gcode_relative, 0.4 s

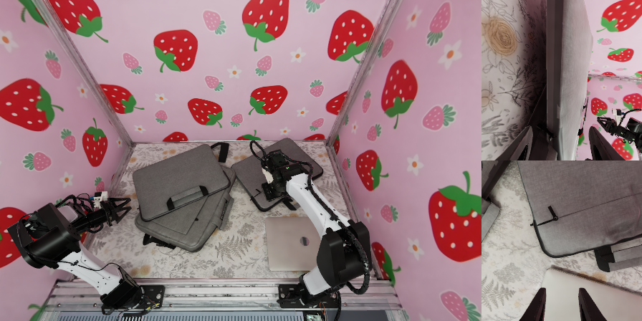R 327 -199 150, 29 9 -95, 32 -95 1, 35. L 322 411 81, 66 -67 -34, 18 -29 94, 57. Camera -92 -88 879, 63 1 -78, 0 -100 -2

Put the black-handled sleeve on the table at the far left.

T1 G91 G1 X0.0 Y0.0 Z0.0 A0.0 B0.0 C0.0 S36.0
T2 G91 G1 X7.8 Y0.0 Z-8.2 A-3.0 B-2.1 C3.8 S58.3
